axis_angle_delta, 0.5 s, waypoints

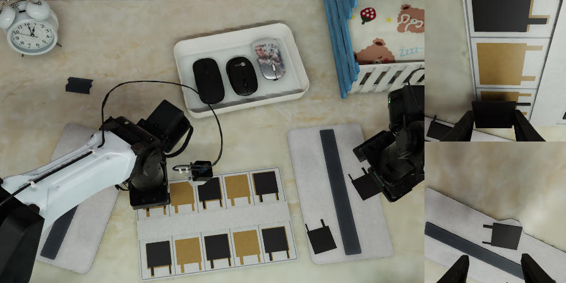R 288 -303 61, 15 0 -99, -85 -51 -13, 57. L 263 120 32, 3 -2 -100, -99 -13 -2, 43. Camera 10 13 868, 39 -1 -92, 0 -100 1

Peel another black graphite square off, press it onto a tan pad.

right position: 0.0 0.1 0.1; rotation: 0.62 -0.49 0.61 0.3; gripper: 5.8
left position: -0.5 0.0 -0.7; rotation: 0.59 0.81 -0.02 1.7; gripper: 3.6
